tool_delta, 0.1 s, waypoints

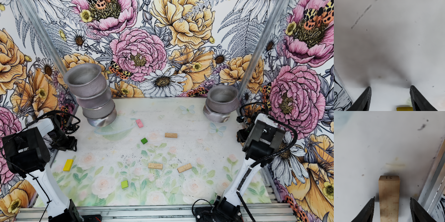R 450 843 521, -5 98 17, 97 0 26, 52. L -539 844 455, 0 100 0, 100 0 -7, 57. Camera 862, 0 75 66, 100 0 0

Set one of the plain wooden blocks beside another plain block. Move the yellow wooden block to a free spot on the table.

R499500501501499500499 L472511464500500501499
